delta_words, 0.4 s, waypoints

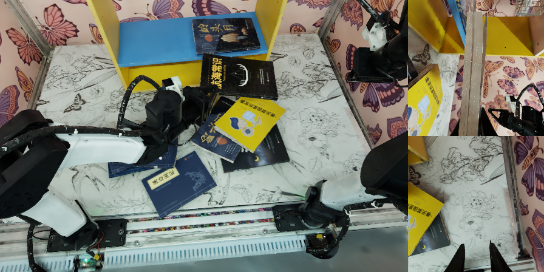R 381 464 423, 3 93 36, 100 0 -8, 29. L 26 516 428, 64 11 76, 7 -99 8, 14. Camera 710, 0 87 49, 100 0 0

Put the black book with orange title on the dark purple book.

R tipaway 0 close 1 L right 1 up 6 tipaway 1 tipright 1 close 14
